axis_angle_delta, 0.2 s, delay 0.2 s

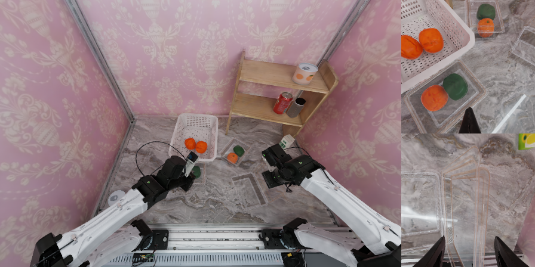R 211 -264 157, 28 -21 -94, 22 -94 27, 60. L 233 106 165, 54 -47 -70, -65 -76 1, 0. Camera -53 66 798, 63 0 -77, 0 -100 0

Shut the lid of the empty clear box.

right position: 0.6 0.0 -0.5; rotation: -0.04 -0.67 0.74 1.4; gripper: 4.9
left position: 0.0 0.0 0.0
